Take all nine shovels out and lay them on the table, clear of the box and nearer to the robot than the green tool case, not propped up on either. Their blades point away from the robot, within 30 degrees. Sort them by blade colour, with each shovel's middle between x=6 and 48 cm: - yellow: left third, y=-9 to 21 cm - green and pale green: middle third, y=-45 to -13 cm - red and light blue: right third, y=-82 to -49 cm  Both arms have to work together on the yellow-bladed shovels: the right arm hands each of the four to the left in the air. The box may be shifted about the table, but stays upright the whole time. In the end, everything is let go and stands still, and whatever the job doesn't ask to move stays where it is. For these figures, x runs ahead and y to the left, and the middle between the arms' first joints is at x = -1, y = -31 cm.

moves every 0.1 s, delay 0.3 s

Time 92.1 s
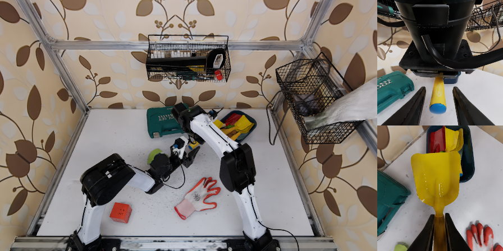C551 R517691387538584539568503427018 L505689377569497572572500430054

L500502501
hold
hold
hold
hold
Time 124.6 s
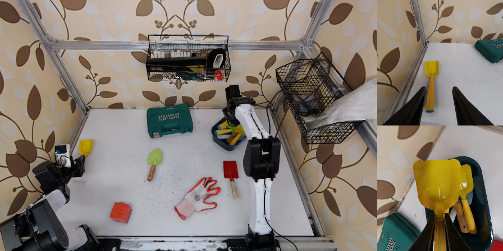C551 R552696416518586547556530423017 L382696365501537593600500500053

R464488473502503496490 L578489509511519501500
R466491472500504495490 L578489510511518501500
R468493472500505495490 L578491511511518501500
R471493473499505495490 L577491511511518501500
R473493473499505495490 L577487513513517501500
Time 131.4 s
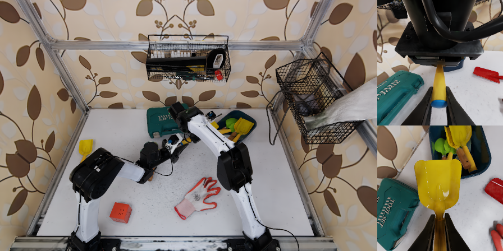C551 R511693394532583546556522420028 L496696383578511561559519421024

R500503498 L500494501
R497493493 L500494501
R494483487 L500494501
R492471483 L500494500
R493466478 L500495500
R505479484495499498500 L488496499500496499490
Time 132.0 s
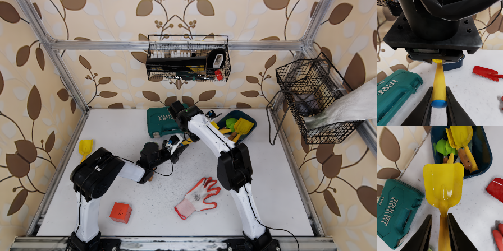C551 R510690393531583547556524421029 L496696383578512561558519421024

R518496490492499497500 L476498497499493499490
R530514496489497496500 L451502493496487498490
R536517501489496498500 L432502490494482498490
R543518507489494500505 L419500490493478497490
R544514514492493503505 L416498490494476496490
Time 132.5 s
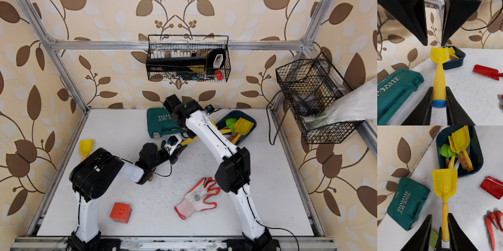C551 R509681390530583547557524421029 L491698382576514563561518423024

R544516517492491504505 L416499489494475495490
R544519518492490505500 L416504488493475496490
R542521519491489505500 L417506487492476496490
R542522518491488505500 L417507486491476496490
R540522518491488505505 L417511485490476496490
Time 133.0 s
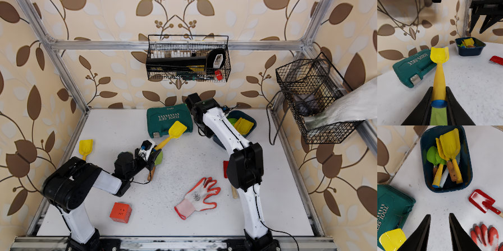C551 R531690395529589535559512420035 L453701377551521583583511446024

R540528517489488504505 L418516483488477497490
R537532516489488504500 L419521481487478497490
R533533516489488504500 L421524479486479497490
R529530514490489504500 L430525479486482496490
R526525514491490504500 L438526479486484496490
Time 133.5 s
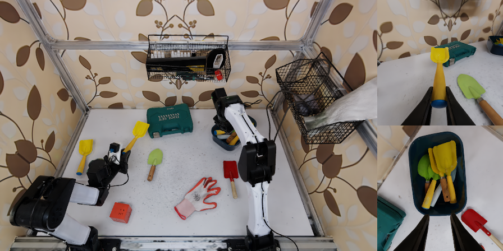C551 R549694401523593529564508424039 L420700375523525594597506475024

R522522509492491504500 L452525480487488496490
R518521505491492503500 L462523482488491496490
R513520501492493503500 L476518486491495497490
R510518501493494503500 L484512491493497498490
R507517498493495503500 L493507495496499498490
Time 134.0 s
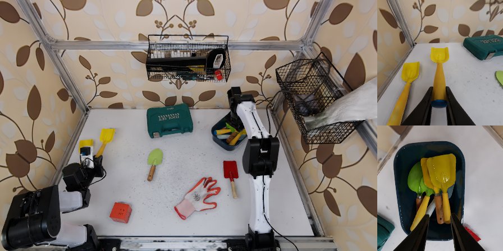C551 R560701407519595524569505428039 L391705369498535593600502502024

R506515499494496503500 L497504497497500499490
R503514499495497502500 L500503498
R502514498495498502500 L502503498
R501513497496498502500 L502501498
R501513498496498502500 L502501498
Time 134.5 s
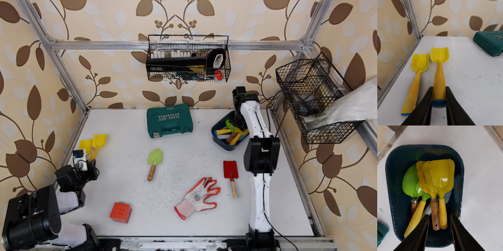C551 R563702408517596522572503431039 L386708367494540591600500506024

R501513498496498502500 L502501498
R501513498496498502500 L502500499
R501512498497499502500
R501508498
R500504499
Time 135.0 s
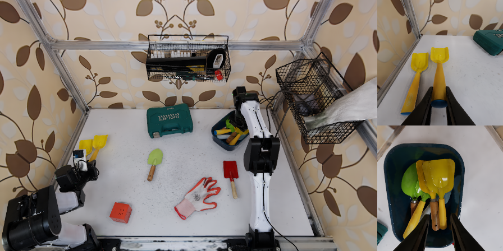C551 R563704408516597520573502431039 L386708366495541591600500505024

R499503499
hold
hold
hold
hold
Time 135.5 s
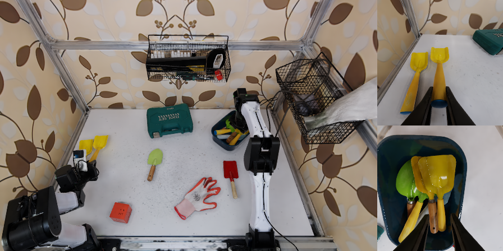C551 R564706407515597518573502432039 L386709366495542591600500505024

R500498501
R500498500
R500498500
R500498500
R500497500
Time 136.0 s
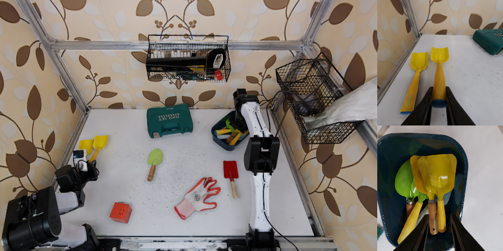C551 R564706407515597518573502432039 L386709366495542591600500505024

R500497500
R501503499500498500480 L500510500
R502507497500497499480 L499519500
R502509497500496499489 L499525499
R502499500503496499500 L501519497
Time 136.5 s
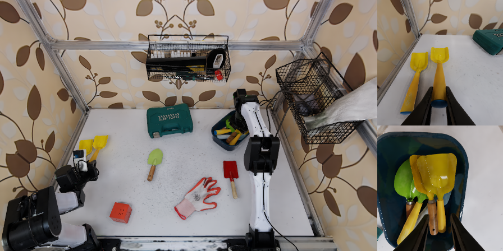C551 R564707407515597518573502432031 L386709366495541591600500505024

R502492505505497500500 L501512495
R503489506506498500500 L500508497503500501490
R503491506505498500500 L500513495
R503494503504499500500 L501516493
R503495503503499500500 L501513493
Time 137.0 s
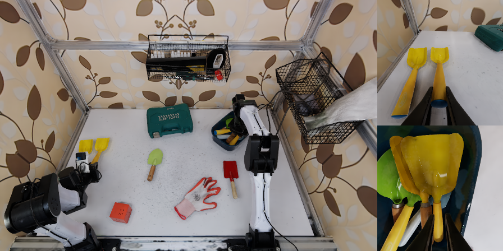C551 R564713405515598516575499434020 L386715367495541591600500505024

R502494503503499500500 L501512493
R502493505503499500500 L502514492
R502494504 L502514491
R502494502 L502513491
R502494502 L502513490
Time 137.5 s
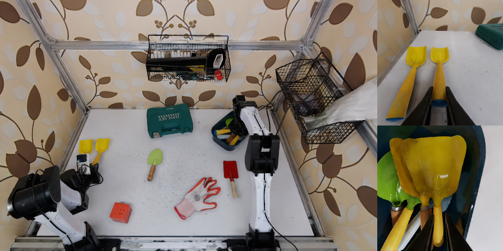C551 R564715406515597517576500435020 L386718367495539592600500505024

R502494501 L502512490497500499490
R502494501 L502512490497500499490
R502494501 L502512491497500499490
R502495501 L503512491496499499490
R501495501 L503511492496499498490
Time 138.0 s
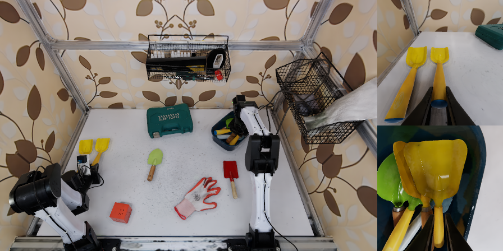C551 R564715406515597518576500435020 L386718367495538592600501505024

R500495501 L502511493496499498490
R499495501 L501511495496499498490
R499496500 L501510496496499498490
R499498500 L501510496496500498490
L501510496495500498490
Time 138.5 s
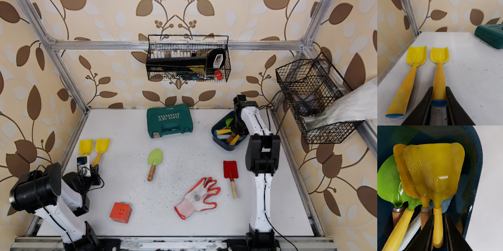C551 R565714407515597518576501435020 L386718366495537593600501505024

L501510496495500498490
L501510496496500498490
L501509496496500498490
L501509496496500498490
L501509496496500499490
L501507497497499499490
L501507497497499499490
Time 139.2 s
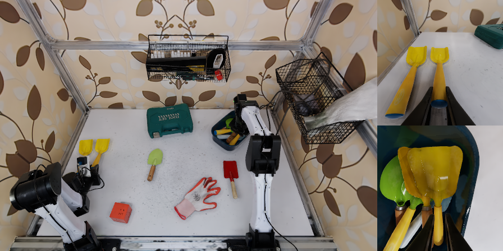C551 R565713407514597519576501435020 L386718366495537593600501505024

L501507497497500499490
L502507497497500499490
L502507497497500499490
L502506497497500499490
L501506497497500499490
L501506497
L501505498
L501503498
L500502499
hold
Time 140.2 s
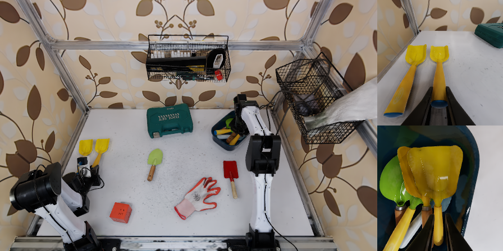C551 R565713407514597519576501435020 L386719365496539592600500505024

hold
hold
hold
R501504501
R501508502
R501511503
